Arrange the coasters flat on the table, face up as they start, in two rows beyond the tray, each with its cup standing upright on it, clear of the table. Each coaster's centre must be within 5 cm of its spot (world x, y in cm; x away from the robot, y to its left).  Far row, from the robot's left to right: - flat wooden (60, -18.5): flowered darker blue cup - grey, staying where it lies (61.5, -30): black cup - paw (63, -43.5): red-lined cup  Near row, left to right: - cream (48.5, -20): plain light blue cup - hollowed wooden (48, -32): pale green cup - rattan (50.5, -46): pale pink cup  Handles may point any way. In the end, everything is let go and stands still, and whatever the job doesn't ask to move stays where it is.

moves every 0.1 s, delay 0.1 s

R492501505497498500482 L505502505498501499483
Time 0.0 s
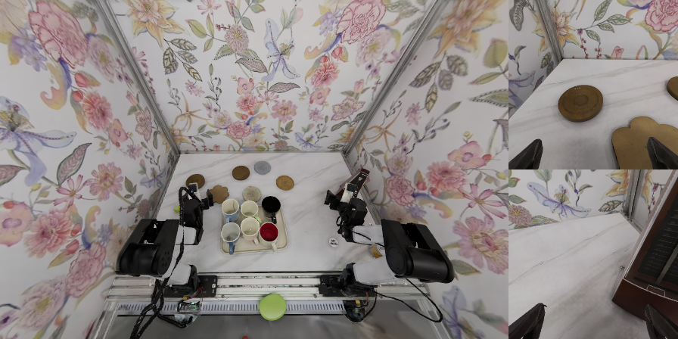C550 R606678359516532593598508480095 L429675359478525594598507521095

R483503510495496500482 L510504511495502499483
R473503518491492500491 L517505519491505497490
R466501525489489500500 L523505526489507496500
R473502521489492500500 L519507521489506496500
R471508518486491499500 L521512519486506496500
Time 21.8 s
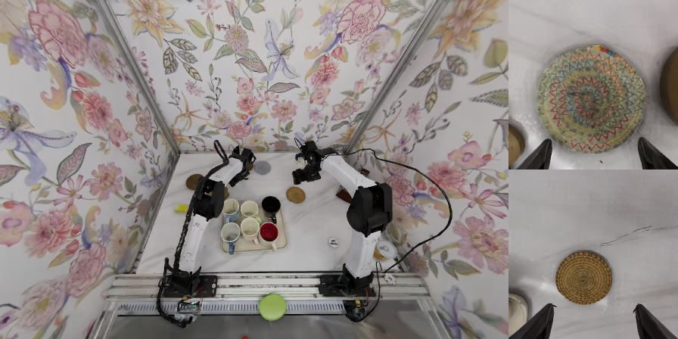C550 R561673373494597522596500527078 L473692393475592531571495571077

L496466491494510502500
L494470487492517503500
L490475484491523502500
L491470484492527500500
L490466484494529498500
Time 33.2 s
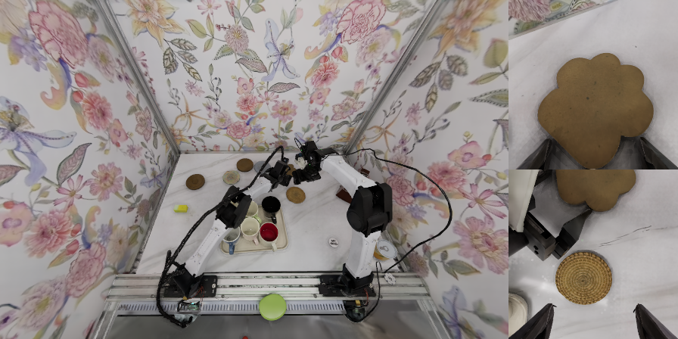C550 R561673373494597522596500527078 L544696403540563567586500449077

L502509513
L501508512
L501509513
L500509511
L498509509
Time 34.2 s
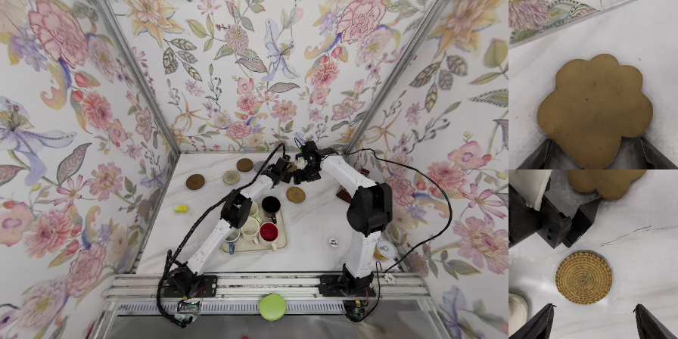C550 R561673373494597522596500527078 L547696408540563567586500448077

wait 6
L498494499
R501499500 L496488498
L492475494
L487462491
R500503495499500500500 L481450490
R500507490498500500500 L479438493504499497500
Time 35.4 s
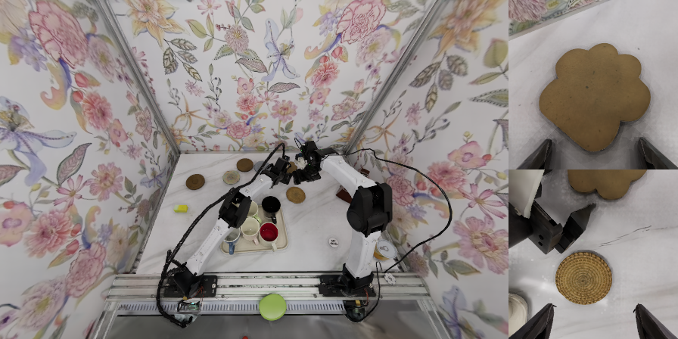C550 R561673373494597522596500527078 L543696403538569562585501447077

R500510486497500499500 L479428498507499495500
R501513479496500499500 L476425501509495494500
R500513475496501499500 L471429501509492495500
R499513472496501499500 L469439499508490496500
R497513473497501499500 L464449501507486497500
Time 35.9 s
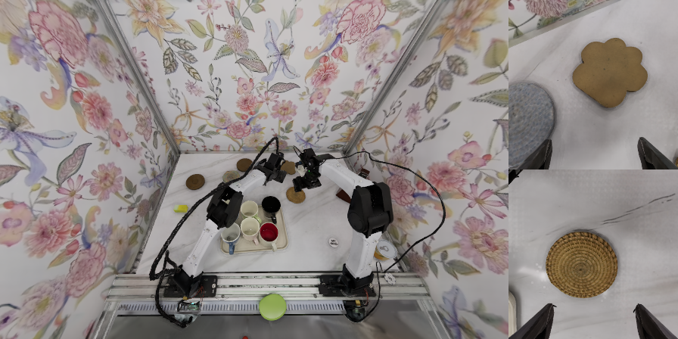C550 R563683363497599510596500527078 L531684398535571561587499451077

R496515475497501499500 L458457503506481497500
R497513481498501499500 L461463505506481498500
R497510488 L458466506506479498500
R497507493 L456467507506478498500
R498504496503501500500 L459468507506479498500
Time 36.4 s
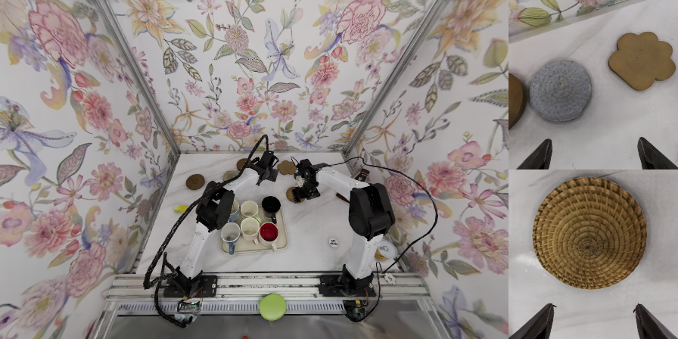C550 R563692354499600503596500527078 L517682395521575563595501468077

R498498499503501501500 L457469508506478498500
R497493503504501501500 L455470508506478498500
R498492503504501501500 L458472507505480498500
R498492501503501500500 L456474507505479498500
R498492500 L454475507505478498500
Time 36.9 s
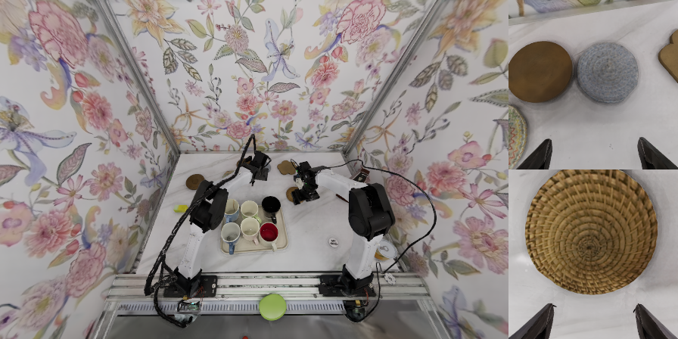C550 R563693354499600504596500527078 L501682395506578562599502489077

R499492500 L458476506506479499500
R499493500 L456476506505479499500
R500495500 L455477507505478499500
R501498499 L459476506506480499500
L456477506505479499500
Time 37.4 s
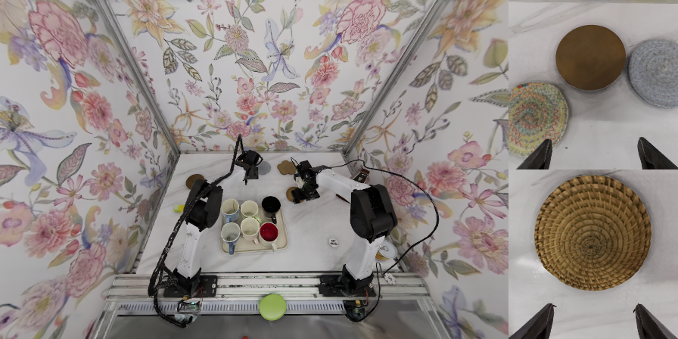C550 R562691354498600506597500526078 L485685395491581558599503512077

L454478506505478499500
L458478506506480499500
L456478507506479499500
L455479507505478499500
L460479507505480499500
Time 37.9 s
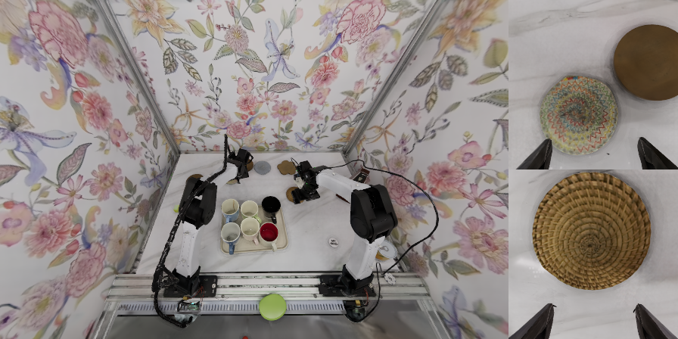C550 R562691354499600506597500526078 L469687394479584550594503534077

L457479508505479499500
L456481509505479500500
L460484508505481500500
L457488508504480501500
L455492506502479501500
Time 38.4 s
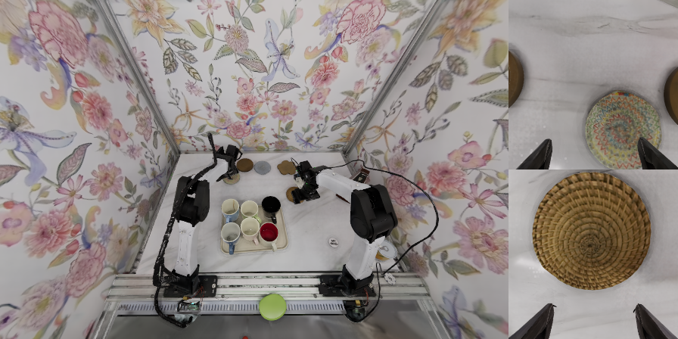C550 R562691354499600506597500526078 L454684394472586542584501554077

L459494507502481501500
L455494505501480501500
L454494503501480501500
L459493503502482501500
L457494502501481501500
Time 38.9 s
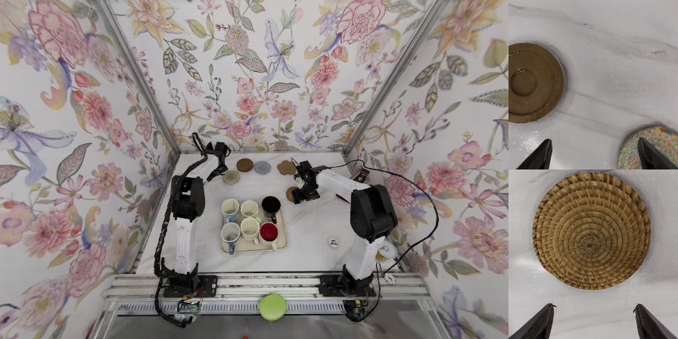C550 R562691354499600506597500526078 L438685394466589531570501572077

L455495501501480500500
L460495502501482500500
L457497499500481500500
L457499498500480499500
L463499499501483499500
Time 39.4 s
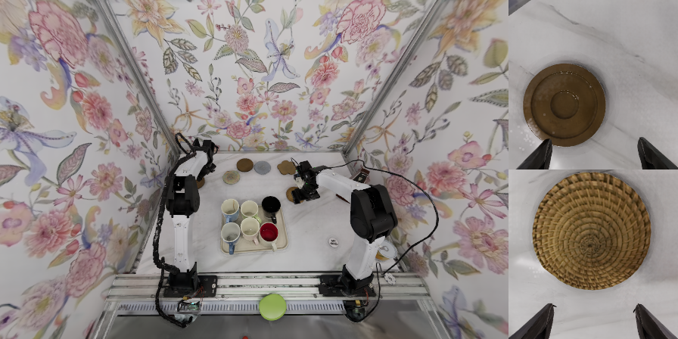C550 R562691354499600506597500526078 L422685394462590520551502586077

L465501497500484499500
L469501498500486500500
L473500501501487500500
L477500500501489500500
L480499500501490500500
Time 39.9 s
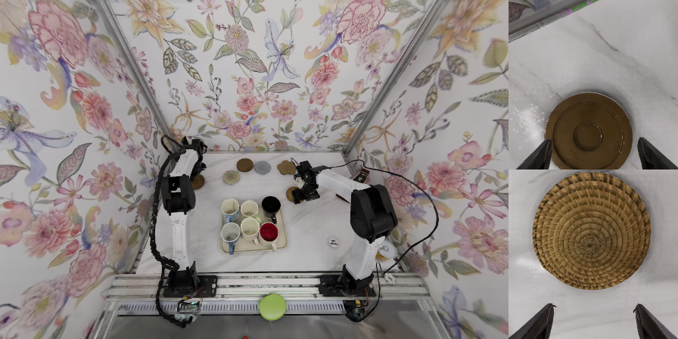C550 R562691354499600506597500526078 L410687392463592512536503593077

L487497501502493501500
L489497502502495502500
L489498502502496502500
L488498503502495502500
L485498504503495502500
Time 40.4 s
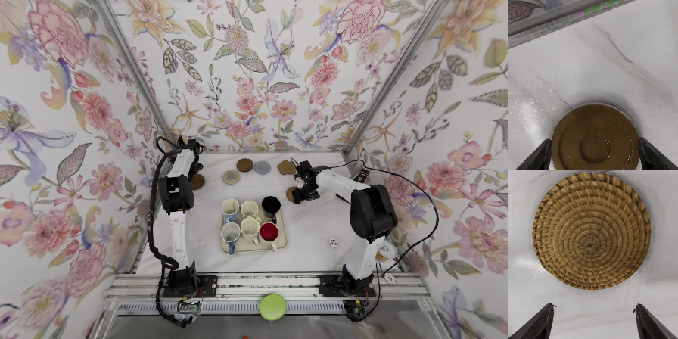C550 R562691354499600506597500526078 L407688391464593509530503595077

L485498504503495502500
L486498503502495502500
L490498504502496503500
L492498505502498503500
L494497504502498503500
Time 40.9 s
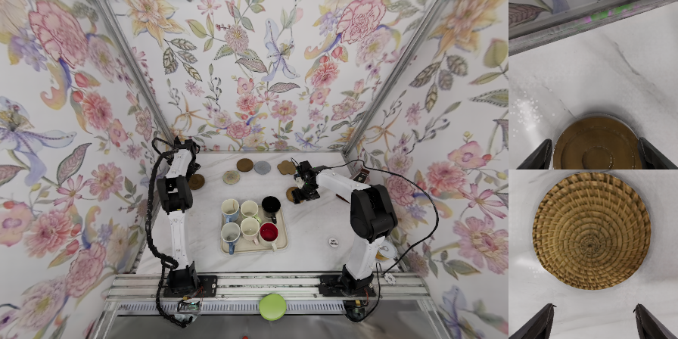C550 R562691354499600506597500526078 L404689391464593508526502596077

L494496504503499503500
L495496504503499503500
L494496504502499503500
L495495504502499503500
L495495504502499503500
L495496503502499503500
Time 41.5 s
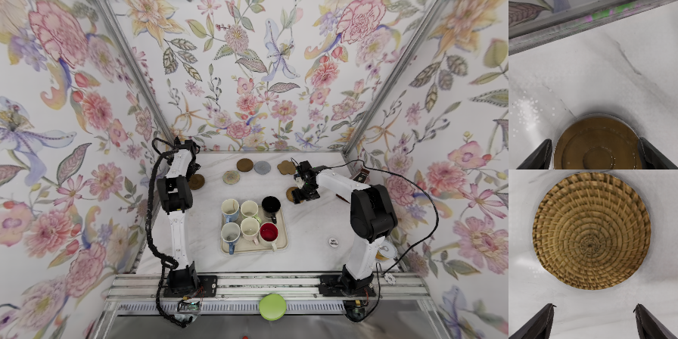C550 R562691354499600506597500526078 L404689391464593508526502596077

L496497502501499503500
L497498502
L498499501
hold
hold
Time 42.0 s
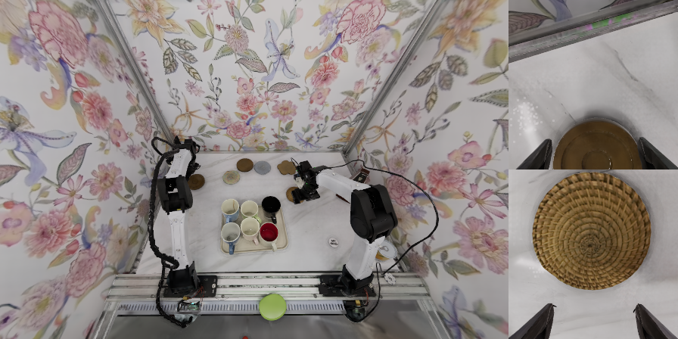C550 R562691354499600506597500526078 L403688392461592508525502597077

hold
hold
hold
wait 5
R499502500 L496502502
R499505501 L490507504
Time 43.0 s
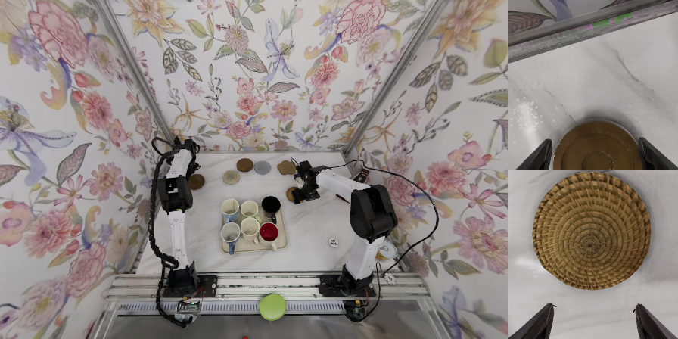C550 R562691354499600506597500526078 L403688392461592508525502597077

R499509501 L485514505
R499512501 L482519504
R499516501 L487524502
R499518500 L493525503
R498521501 L501520502
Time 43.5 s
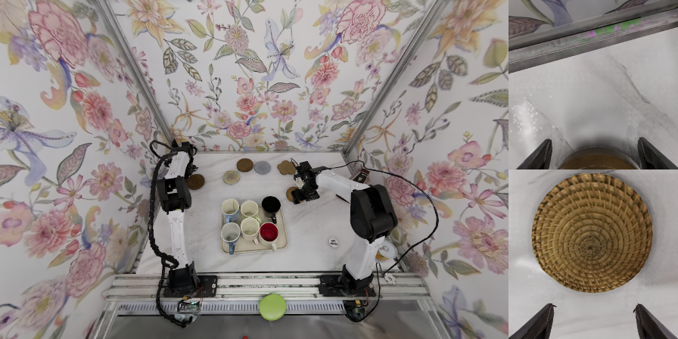C550 R562692354498600507597500526078 L397695393461592507523502597077

R498522501 L505516501
R499523500 L513510498500503498500
R499522500 L522507492498502496500
R500521500 L533507484495502489500
R499521501 L544506478494502481500
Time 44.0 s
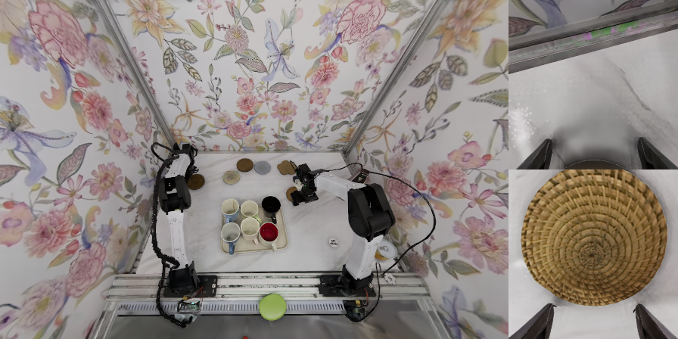C550 R562697354498600507596500526078 L397697394458590510523500597077

R500519500 L556505472492502474500
R500519500 L565505468491502469500
R500517500 L555504473491502474500
R500515500 L557503471492501477500
R500513501 L559503469492501479500
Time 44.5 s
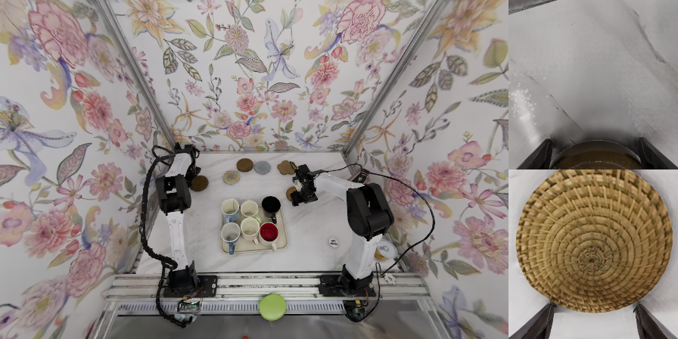C550 R562698354498600507596500526078 L408697389476597507524499597077

R499511501 L553500471493501482500
R499509502 L555496473494501485500
R499508503 L567498466494501485500
R499507503 L561498466494501486500
R498506504 L558497473496501489500
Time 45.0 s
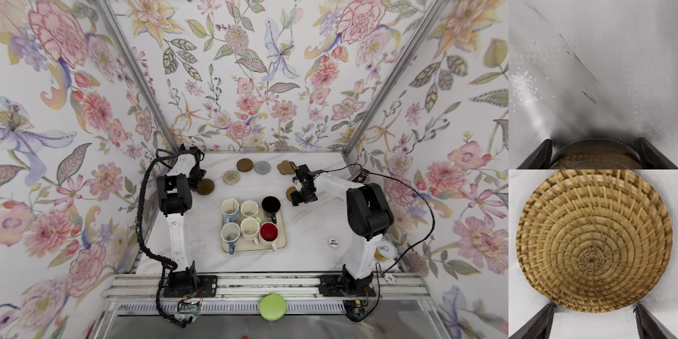C550 R562698354498600507596500526078 L423697381486599503525501597077

R498506505 L549499476498499492500
R498506505 L536499478498499494500
R498507506 L539500475498497495500
R498508508 L544502474498495495500
R498510507 L537502476497495495500
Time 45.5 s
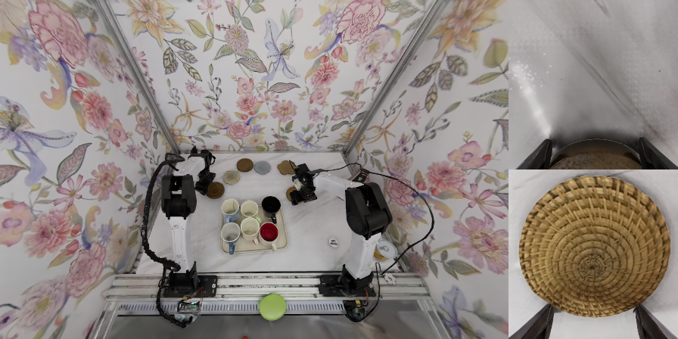C550 R561698356498600507596500526078 L434697376487599504523500597077

R498511509 L542501475497489494500
R498511510 L543500474498482494500
R497510513 L551501474497480493500
R497512514 L559500478497481493500
R498512510 L545500483497486493500
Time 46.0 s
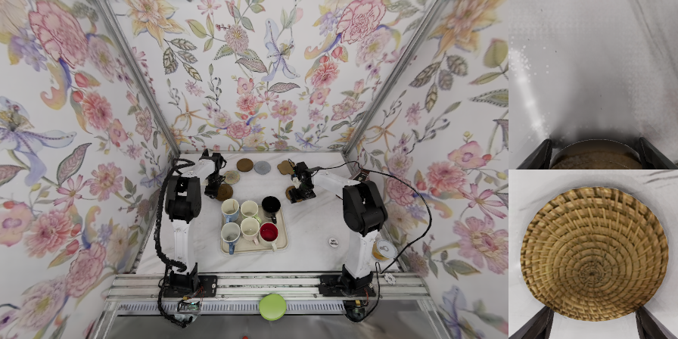C550 R560698359498600507596500527078 L446697372486599503509498600077

R499511510 L542502489496490494500
R499511511 L540503495496493496500
R499511510 L530505496496495497500
R499511510 L535503498496497497500
R499511510 L540505499495498496500
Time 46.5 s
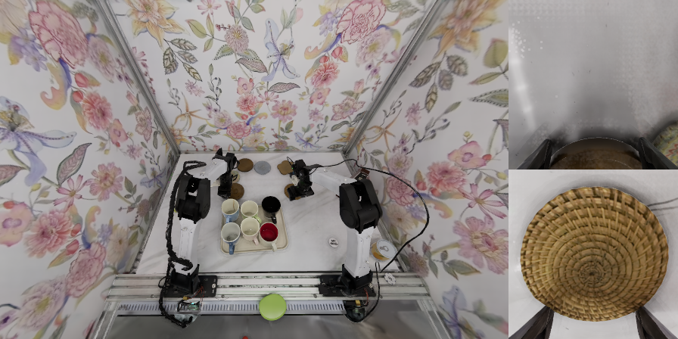C550 R559698363498600507596500527078 L462697373489599503500497600077

R499510510 L533505498495499497500
R499510510 L536507499495499494500
R499510510 L538506499494499493500
R500510508 L532508498494499493500
R499510509 L538509497495500488500
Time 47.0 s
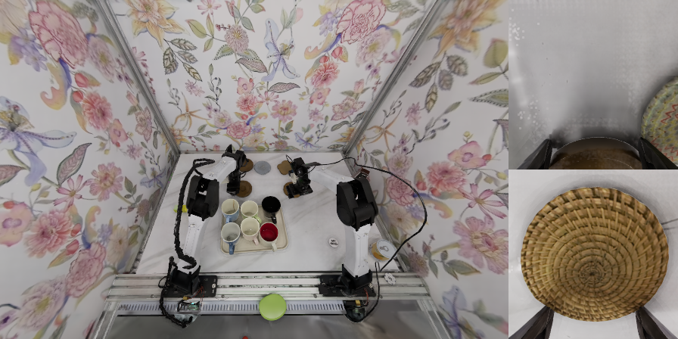C550 R558698366498600508596500527078 L474697379492600504499496600077

R499511510 L543509496494500483500
R499511509 L538508496494500484500
R499513509 L543509496495501480500
R499513509 L548511494495501477500
R498512512 L556512496495502474500
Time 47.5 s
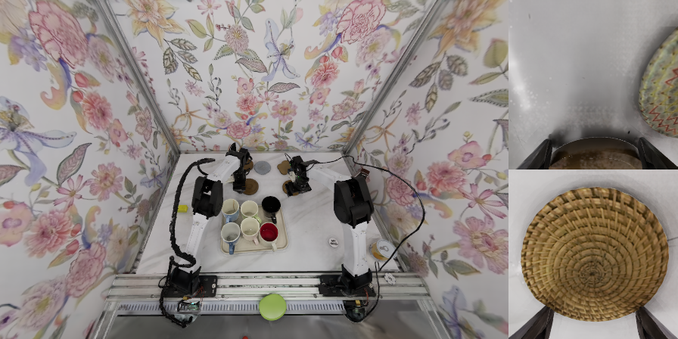C550 R557698369498600507596500527078 L483697381507600503497497600077

R498512512 L559512497495502475500
R499512508 L553513496495502479500
R500511506 L549515494495502484500
R500513505 L543512491495502488500
R500514506 L538511491495502491500
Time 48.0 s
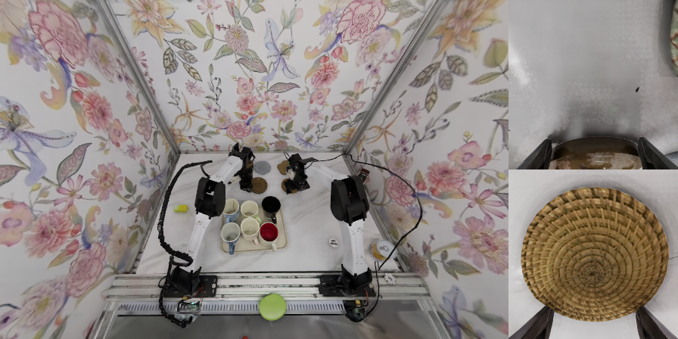C550 R556698373498600508596500527078 L497697383527596504497497600077

R500514505 L533511489495502493500
R500515504 L528513488494502494500
R501515503 L520512487494502496500
R500515504 L519513488494502496500
R500514504 L518512487494502497500
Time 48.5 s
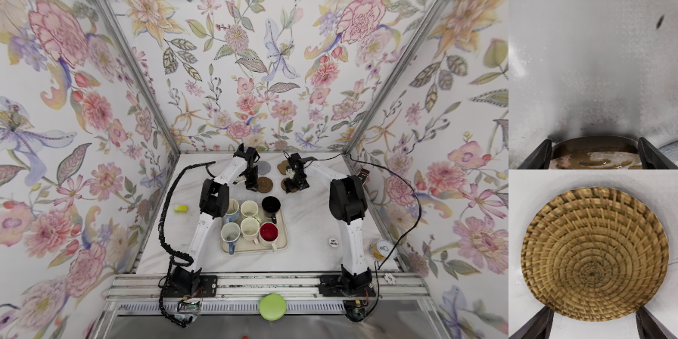C550 R555698374498600507596500527078 L503697384531595504497496600077

R500514505 L520514487494502497500
R500514504 L521514486494502498500
R500513504 L519513486494502498500
R501514503 L515513486493502498500
R501514503 L511513485493502498500
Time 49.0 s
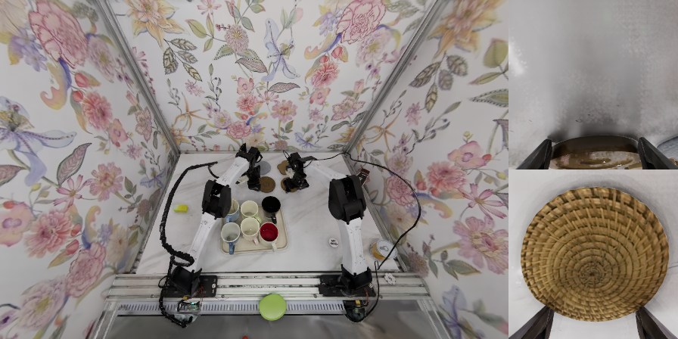C550 R555698374498600507596500527078 L507697385533594505497496600077

R501513503 L508511485493502499500
R501513503 L508511485493502499500
R500500500500500500500 L500500500500500500500
R500500500 L500500500
hold
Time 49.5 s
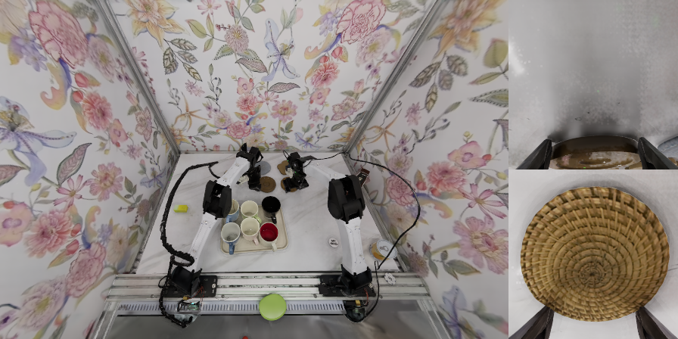C550 R555698375498600507596500527078 L507697385532594505497496600077

L502501497
L502501496
L502501496
L502501497
L502501497
L502501497
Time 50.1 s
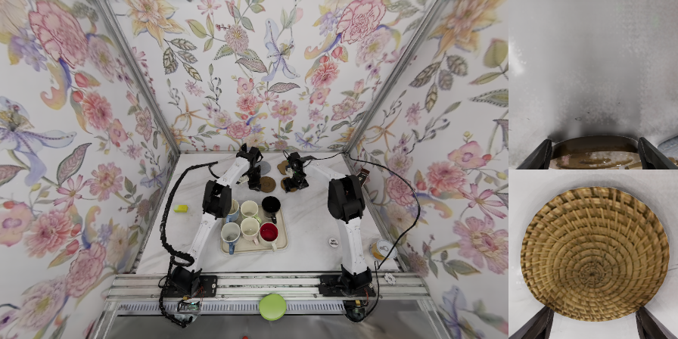C550 R555698375498600507596500527078 L507697385533594505497496600077

L501501497
L501501497
L501501497
L501501497
L501501497
R500497500500500500517 L498495496498500500500
R500493500500500500517 L496489494497500500500
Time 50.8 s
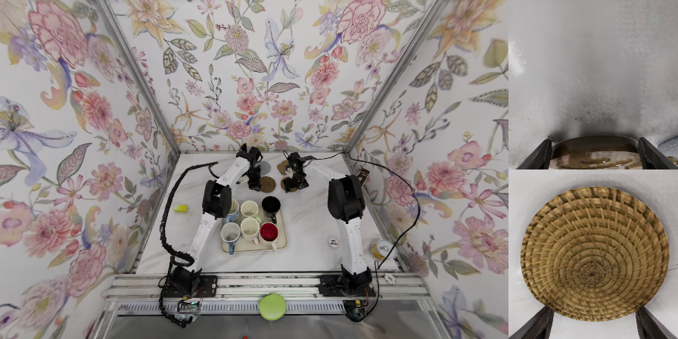C550 R555698375498600507596500527085 L507697385533594505497496600077

R500487499500500500509 L488481488496500500500
R501480499 L482472483496501500500
R500472499502499501500 L473469475496501499500
R500464500505498502500 L466463472
R499461500507497502500 L468461477501501497500
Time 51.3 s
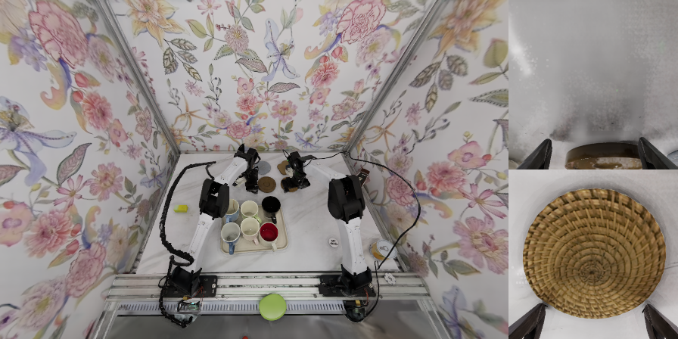C550 R555696375498600507596500527094 L499696377529596497496504600077

R498454499510496503500 L470461484504504497500
R498452496511494504500 L470467485504507499500
R497457496511494504500 L471475483502508501500
R493455496513493505500 L468476484501512506500
R489452494515492505500 L466474485500516510500
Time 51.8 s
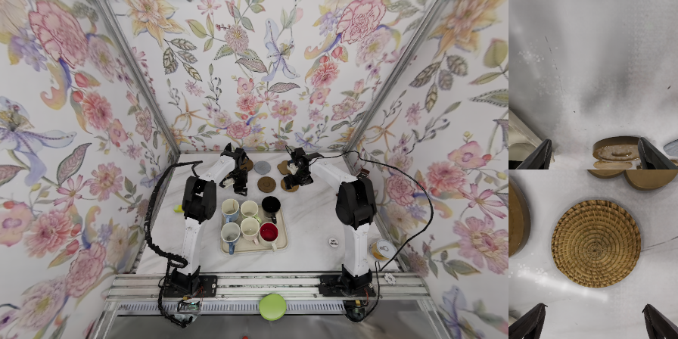C550 R555684373494598517595500530094 L486689371527596498500502600077

R484451489516491506500 L463471488501520514500
R480449487518491507500 L461467491502522516500
R478452485519491508500 L460465498503523517500
R476455484519491509500 L459467500503523518500
R474459483519492509500 L460470506503522519500
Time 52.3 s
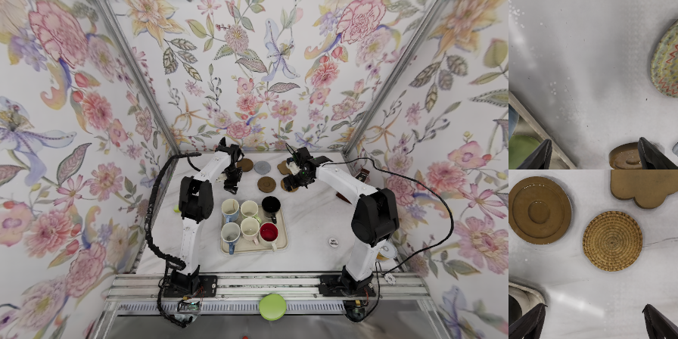C550 R549671365486593533592499540094 L474681372509600499522499598077

R472460484519492510500 L461478509502522520500
R471463482519492511500 L464486515502522520500
R471466481519493511500 L466494518501522521500
R470472480519493512500 L471501522502522520500
R468475480519494512500 L476504526504522520500
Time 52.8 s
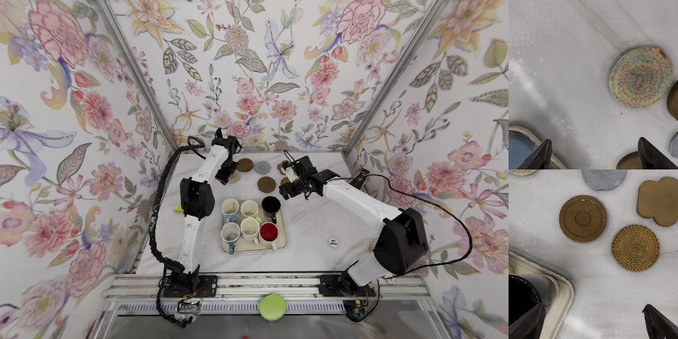C550 R539664354473585546586500551094 L464675382488599509545497589077

R469482481519495513500 L482508529506522519500
R470485482519496514500 L487510534509522518500
R471489484520496515500 L492511538511523517500
R472490488520496515500 L495514538512522516500
R478484497517498513500 L498510529509517512500
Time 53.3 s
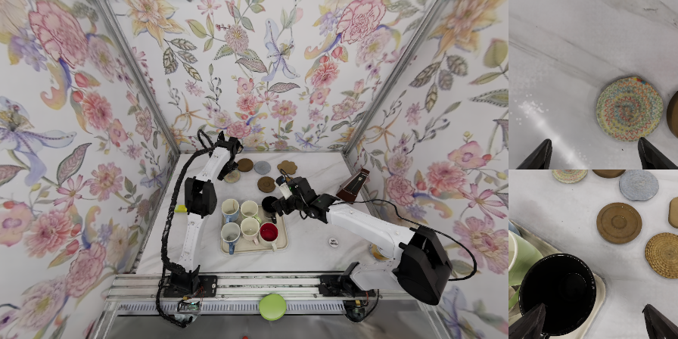C550 R529670341460574554580499560094 L458682392472594522566502575077

R482480502515500513500 L502506529510515510500
R484477505514500513500 L503500529511514509500
R486482501513500511500 L503503526510513508500
R487484500511500510500 L502502523508511507500
R490483502509500508500 L502496518507508505500
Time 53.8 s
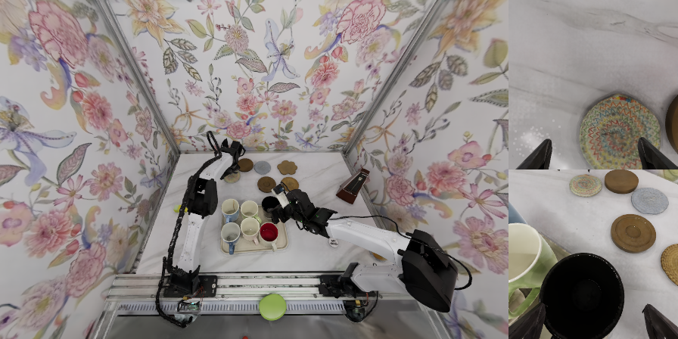C550 R524671338453564560578499562094 L458688399468589534576503565077

R493484503507501507500 L503494517506506504500
R494483505506501506500 L503498513504505503500
R494484504506501506500 L502500512503504503500
R494485503505501506500 L503502512502504503500
R494487502505501506500 L503503513502503503500
